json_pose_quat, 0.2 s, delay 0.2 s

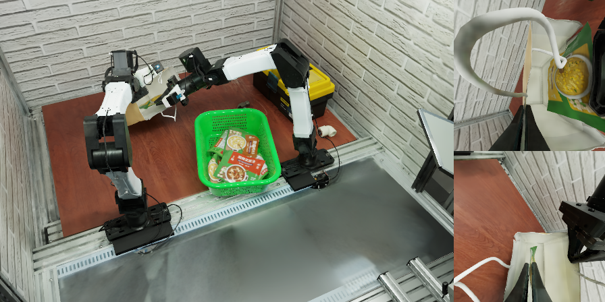R 306 122 212, 18 88 -44, 50 30 81, 3. L 366 178 257, 77 -27 -58, -64 -31 -70, 2. Camera -738 326 1025, 64 -28 -71, -40 -92 0
{"right": {"position": [0.306, 0.122, 0.212], "rotation": [0.066, -0.270, -0.803, -0.526], "gripper": 0.003}, "left": {"position": [0.366, 0.178, 0.257], "rotation": [0.156, -0.685, 0.565, -0.432], "gripper": 0.002}}

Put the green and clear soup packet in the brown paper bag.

{"right": {"position": [0.324, 0.128, 0.199], "rotation": [0.063, -0.261, -0.803, -0.532], "gripper": 0.000}, "left": {"position": [0.366, 0.178, 0.258], "gripper": 0.000}}
